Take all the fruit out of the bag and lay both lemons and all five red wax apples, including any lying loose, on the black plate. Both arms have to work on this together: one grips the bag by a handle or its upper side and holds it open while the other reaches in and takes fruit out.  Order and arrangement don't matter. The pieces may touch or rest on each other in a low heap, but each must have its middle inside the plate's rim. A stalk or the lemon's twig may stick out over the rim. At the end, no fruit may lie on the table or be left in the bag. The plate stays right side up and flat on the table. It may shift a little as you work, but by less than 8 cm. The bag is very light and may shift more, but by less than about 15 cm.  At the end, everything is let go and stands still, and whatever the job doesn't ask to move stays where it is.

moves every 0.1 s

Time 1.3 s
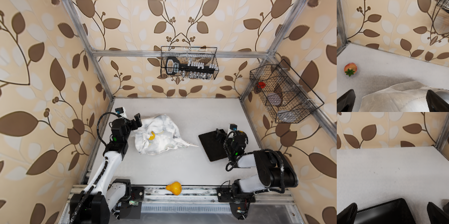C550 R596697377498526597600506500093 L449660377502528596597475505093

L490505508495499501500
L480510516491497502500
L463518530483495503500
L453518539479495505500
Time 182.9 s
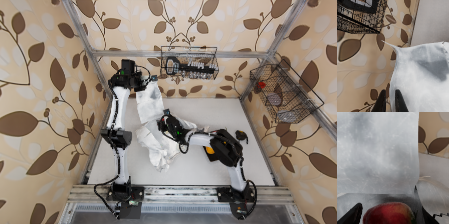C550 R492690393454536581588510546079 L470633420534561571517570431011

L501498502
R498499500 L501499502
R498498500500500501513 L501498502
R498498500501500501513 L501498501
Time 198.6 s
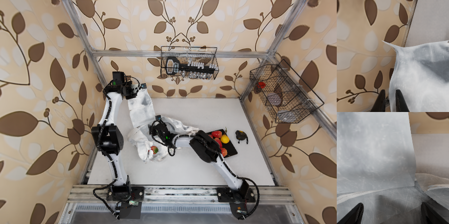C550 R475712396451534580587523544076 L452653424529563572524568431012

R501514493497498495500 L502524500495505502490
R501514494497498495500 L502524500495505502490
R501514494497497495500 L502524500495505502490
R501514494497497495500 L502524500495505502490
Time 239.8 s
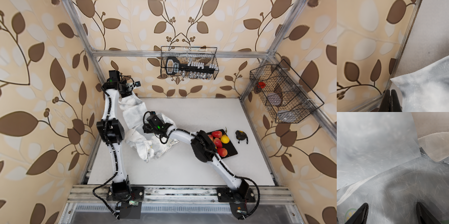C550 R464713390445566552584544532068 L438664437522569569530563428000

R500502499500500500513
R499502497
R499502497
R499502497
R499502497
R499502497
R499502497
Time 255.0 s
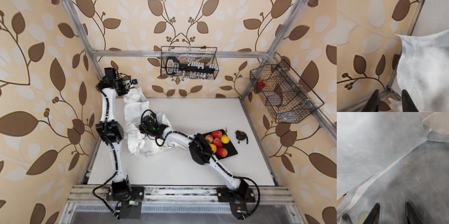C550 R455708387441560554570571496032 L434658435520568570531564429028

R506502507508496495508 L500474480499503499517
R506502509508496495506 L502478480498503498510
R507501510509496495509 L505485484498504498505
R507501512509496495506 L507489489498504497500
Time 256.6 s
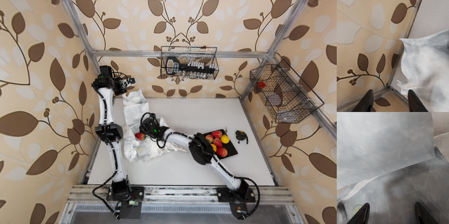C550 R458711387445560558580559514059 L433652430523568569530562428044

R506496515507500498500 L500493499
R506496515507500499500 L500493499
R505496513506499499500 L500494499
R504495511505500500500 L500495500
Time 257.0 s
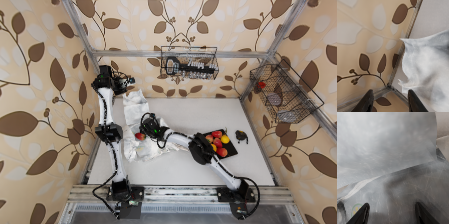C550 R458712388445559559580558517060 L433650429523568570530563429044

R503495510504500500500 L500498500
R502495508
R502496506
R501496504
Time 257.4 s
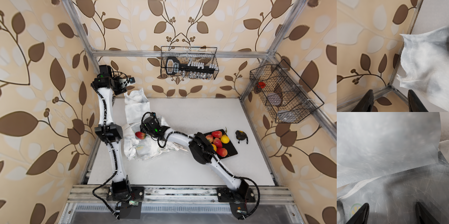C550 R459711390445558560580557518061 L433650429523568570530564429044

R500497502
R499498501
R499497501
R499497501
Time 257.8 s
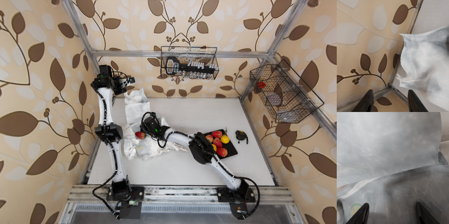C550 R459711390445558560580557518061 L433650429523568570530564429044

R499497501
R499497501
R499498501
R499498501
R499498500
R499498500
R499498500
R500498501501499499500 L500501501500500500500
R501498502502499498500
R503498502503498497508
R504498503504498496508
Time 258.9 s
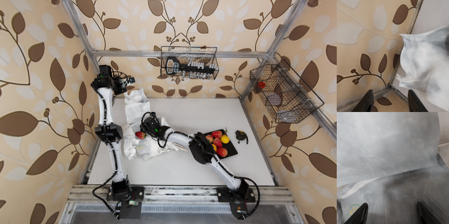C550 R460711391446558561581555520064 L433650429523567570530564429044

R504498503504497496509
R504498502504497496505
R504498502504497496507
R504498502504497496500
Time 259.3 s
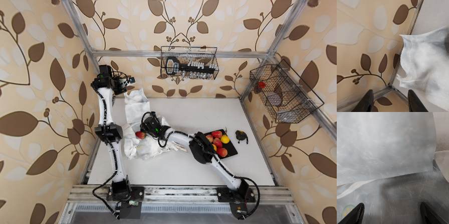C550 R461711392447558562583550524075 L433650429523567570530564429044

R505498503504497496506
R505497503504497496500
R506497503504497496506
R506498504504497495505
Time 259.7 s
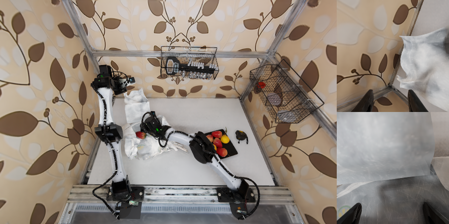C550 R462710392447557563584547528081 L433650429523567570530564429044

R506498504503497495507
R506497504503497495500
R506497503503497495506
R506496503504497495500
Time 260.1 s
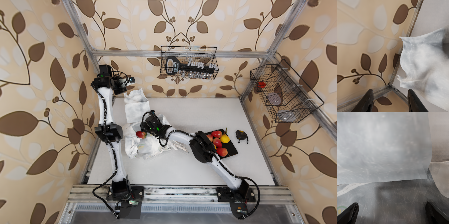C550 R463710394448557564585541533090 L433650429523567570530564429044

R505497501503498496500
R504497501502498497500
R503497500
R503497499
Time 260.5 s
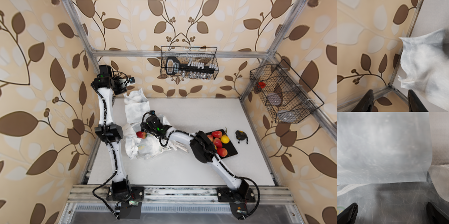C550 R463710394448557564585539535091 L433650429523567570530564429044

R503497499
R502497499
R502497499
R501497499
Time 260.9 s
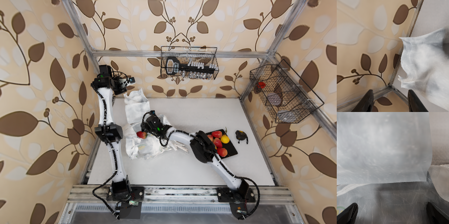C550 R464710394448557564586538535091 L433650429523567570530564429044

R501497499
R500497498
R500497498
R499497498
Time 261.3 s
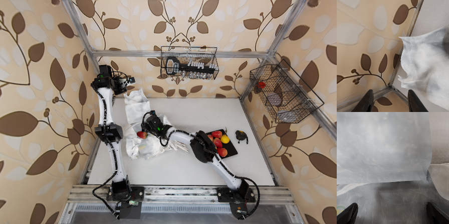C550 R464711394449557564586538535091 L433650429523567570530564429044

R499496499
R498496499
R498495499
R498494500
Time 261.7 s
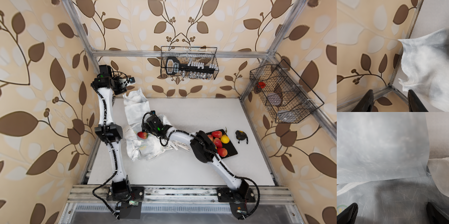C550 R465711394450558564586537535091 L433650429523567570530564429044

R497493500
R497493500
R494492499
R492491498
R490490498
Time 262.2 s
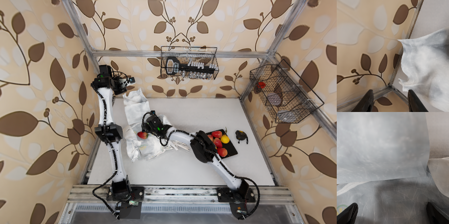C550 R465711394449558563586537535091 L433650429523567570530564429044

R489489499
R490493498
R492500496
R494507495
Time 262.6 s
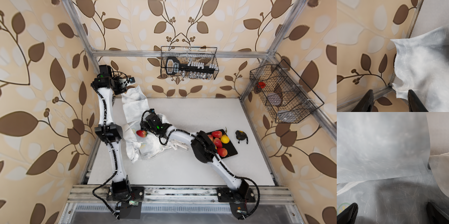C550 R463706395448557564585538535091 L433650429523567570530564429044

R495508496
R496507497
R496507498
R496507498
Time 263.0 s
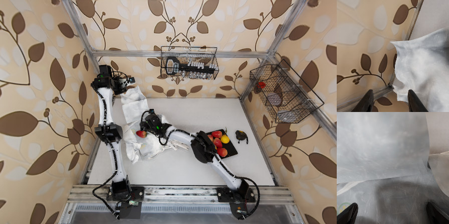C550 R463706394448557564585538536091 L433650429523567570530564429044

R497508499
R499510500
R501513500
R502513500
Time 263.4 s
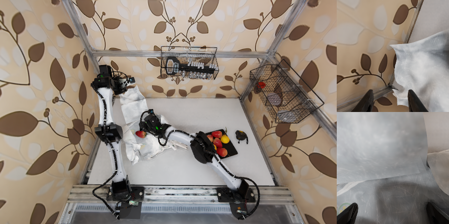C550 R462707394448556564585538535091 L433650429523567570530564429044

R501508500
R501503500
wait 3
R501505500
R501509500
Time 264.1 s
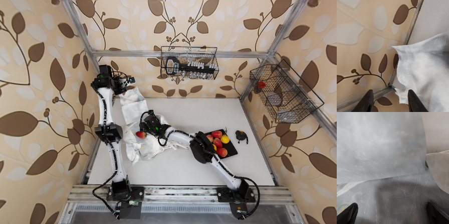C550 R462708394449557564586538535091 L433650429523567570530564429044

R500514500
R500517500
R496517499
R493514497
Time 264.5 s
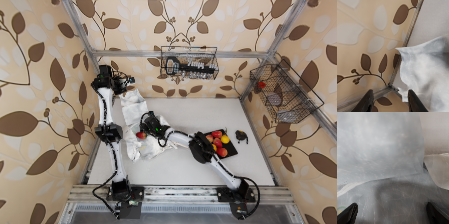C550 R462711394449557564586537535091 L433650429523567570530564429044

R490509496
R487508494
R490509494
R494510494
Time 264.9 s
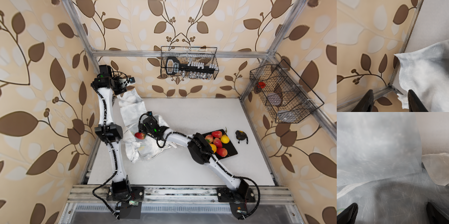C550 R459711393449556565586538535091 L433650429523567570530564429044

R497510495
R498510496
R498509496
R498509496
R498509496
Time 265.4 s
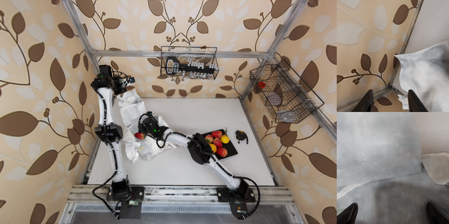C550 R459711393449556565586537535091 L433650429523567570530564429044

R498508496
R498508497
R499507497
R499507497
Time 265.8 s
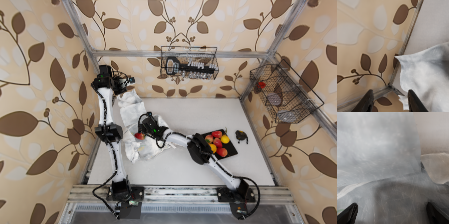C550 R459712393449556565586537535091 L433650429523567570530564429044

R500506497
R500506497
R500506498
R500506498
R500506498
R500506498
R500505498
R500505498
R500505498
R500505499
R500504499
R500504499
R500504499
R501504499
R501504499
R501503499
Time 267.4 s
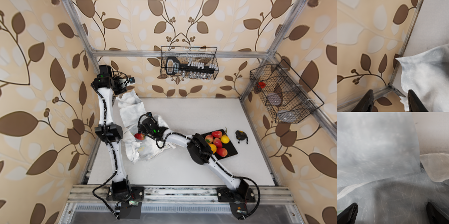C550 R458712393449556565586538535091 L433650429523567570530564429044

R501503500
R501503500
R501503500
R501502500
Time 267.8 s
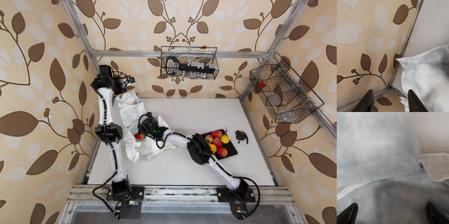C550 R458713392449556565586538535091 L433650429523567570530564429044

R501502500
R501502500
R501502501
R501502501
R501502501
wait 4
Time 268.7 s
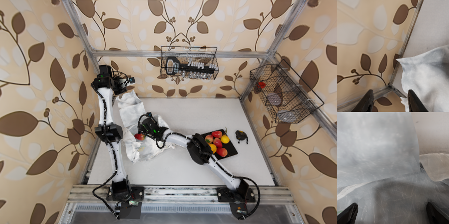C550 R458713392449556565586538535091 L433650429523567570530564429044

R508498503499501500491
R515494505499501500491
R524494508500501499486
R532493513501502498491
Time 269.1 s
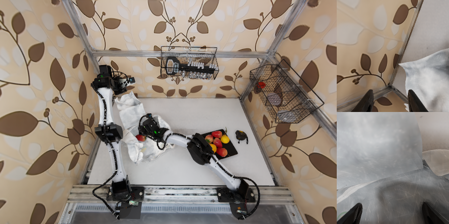C550 R458713390445556562584541537079 L433650429523567570530564429044

R537493519501503497487
R539493523502503497491
R532497520502503496495
R527501517503503494500
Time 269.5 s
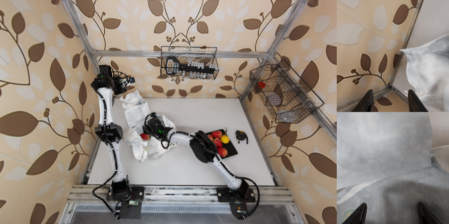C550 R463714392443555561582544536067 L433650429523567570530564429044

R521504514503503493500
R520508513503503493500
R520511513503503493500
R520515513503503493500
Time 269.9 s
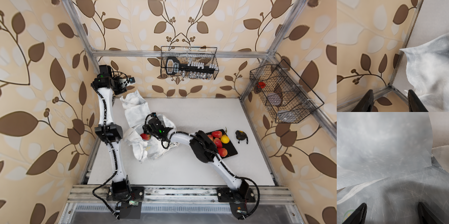C550 R464714392443555561582545536067 L433650429523567570530564429044

R520515513503503492500
R520515513503503492500
R519514512503503492504
R518514512503503492500
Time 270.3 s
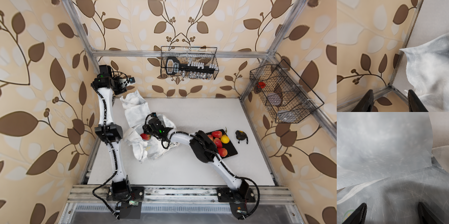C550 R464714392443555561582545536067 L433650429523567570530564429044

R517513511503503492509
R515513511503503493508
R514512510502504493512
R513512509502504494510
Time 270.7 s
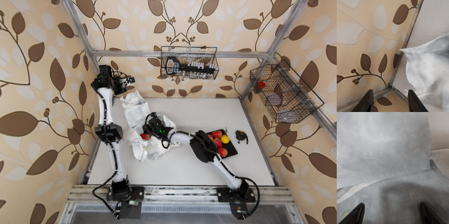C550 R464714393443555562582542538074 L433650429523567570530564429044

R511511508501504495513
R509511506500505496511
R507511505499505496514
R506511504499505497511
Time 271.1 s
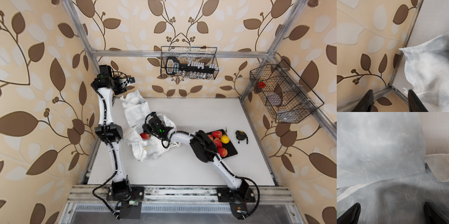C550 R465713394446554564584539538086 L433650429523567570530564429044

R506511504498504498508
R506512501497503498500
R505512501497503498500
R505512501497503498500
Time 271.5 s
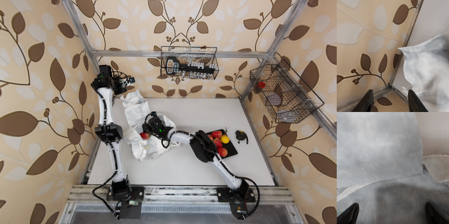C550 R465713395446554565584538538088 L433650429523567570530564429044

R506512500497503498500
R506512500497503498500
R506512500497503498500
R506512500497503498500
R506512500497503498500
R506512500497503498500
R506512500497503498500
R506512500497503498500
R506512500497503498500
R504512499496503500495
R502512498494503502495
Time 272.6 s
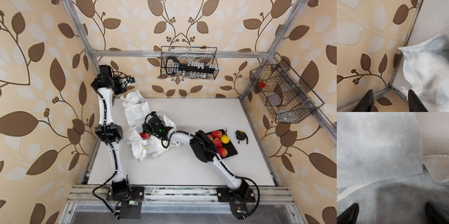C550 R465713395446554565584539537087 L433650429523567570530564429044

R500511497493503504492
R499512496493502504495
R498511496492502505492
R497511495492502505494
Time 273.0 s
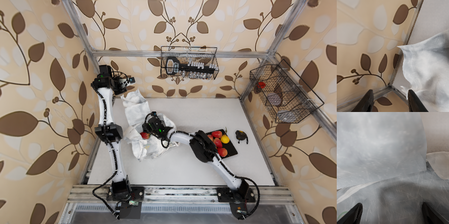C550 R464713394445554564583543535077 L433650429523567570530564429044

R496511494491501506492
R496511495491501507495
R495511494491500507493
R494510494491500507495
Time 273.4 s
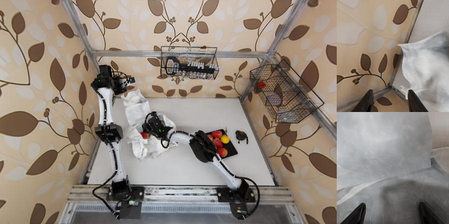C550 R463712394443553562581548533069 L433650429523567570530564429044

R493510494490500508492
R493509494490501509494
R495510494491501507500
R496510496493501506500
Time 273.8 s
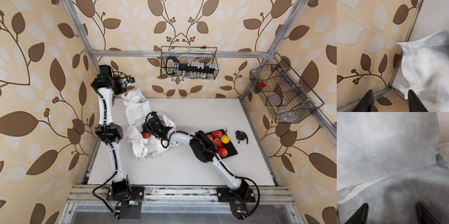C550 R462712393441553561579552532063 L433650429523567570530564429044

R496510496493501505500
R497510496493501505500
R497511495493501505500
R497511495494500504500
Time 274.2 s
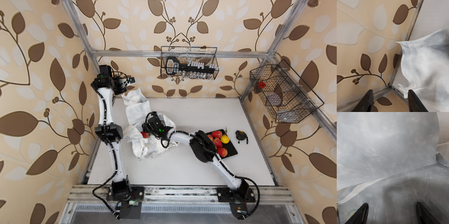C550 R462712393441553561579553531063 L433650429523567570530564429044

R497511495494500504500
R497511495494500504500
R497512495494500504500
R497512495494500504500
R497512495494500504500
R497512495494500504500
R497512495494500504500
R497512495494500504500
R497512495494500504500
R496512494493500505500
R495511493492500506500
R493511493491500508495
R492511492490500509495
R491511491490500510493
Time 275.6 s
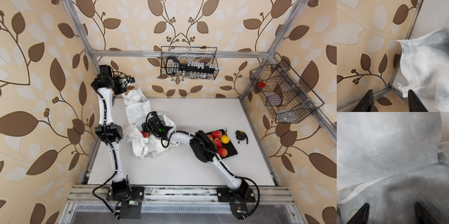C550 R461711393440552560578555530060 L433650429523567570530564429044

R491511491490500510495
R490511490489500510493
R489512490489500511493
R490512489489499510504
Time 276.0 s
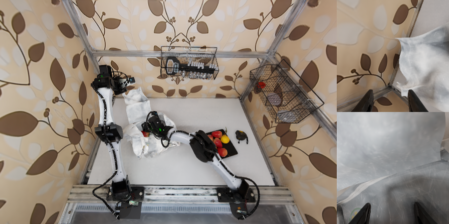C550 R461711393438552559576559528056 L433650429523567570530564429044

R491513491491500508500
R493511491493499506508
R495508492494499504500
R496506493495499502514
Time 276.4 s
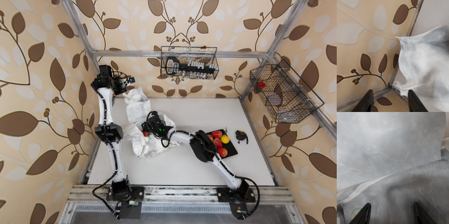C550 R460711393437551558575560528056 L433650429523567570530564429044

R497503493496499500500
R498501494497499499500
R500498495498500498496
R501496495499501497500
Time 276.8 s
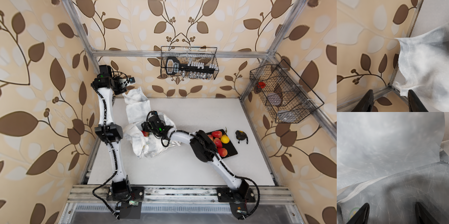C550 R460710393437552558575559529059 L433650429523567570530564429044

R502493496500501495500
R504494498502500493507
R506493501503500492508
R508493502504499492511
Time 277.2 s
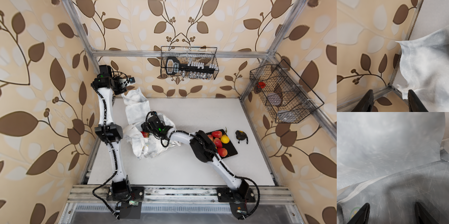C550 R460711392438553557576557530060 L433650429523567570530564429044

R509492503505499492509
R510492504505499491511
R510492505504500492509
R511492505504500492511
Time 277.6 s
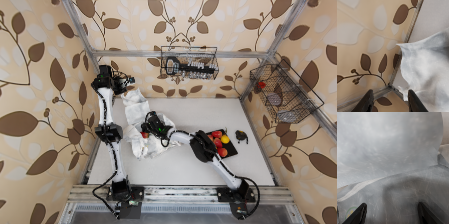C550 R461711392439554558578552534068 L433650429523567570530564429044

R512491505504500492509
R512491506504500491511
R513491506504499491508
R513491506504499491510
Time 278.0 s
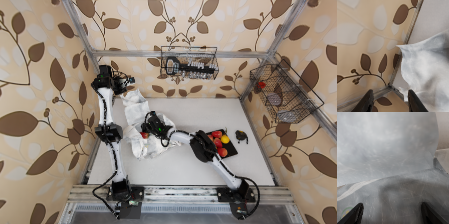C550 R462712393440555559580548537076 L433650429523567570530564429044

R513490506504499491508
R513490506504499491510
R513489506504498491507
R514489506504498491509
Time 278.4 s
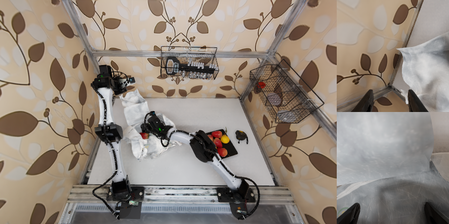C550 R462712393442555559581543540085 L433650429523567570530564429044

R514488507504498491507
R514488507503499492505
R513487506502500493500
R512486506502500494500
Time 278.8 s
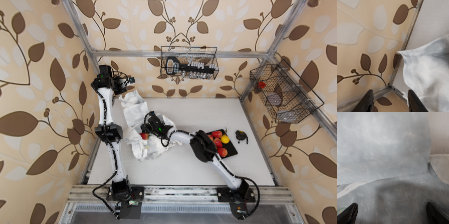C550 R463713393442556559582539543091 L433650429523567570530564429044

R512486506502501494500
R512486506502501495500
R512486506502501495500
R511486506501501496500
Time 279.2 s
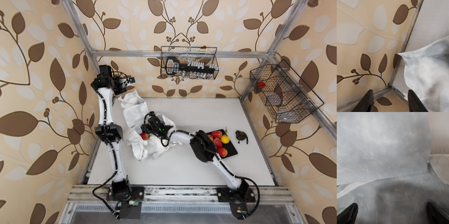C550 R463713393443557559582537544091 L433650429523567570530564429044

R510485507501502497500
R508484507
R504484505
R500484503503501501500
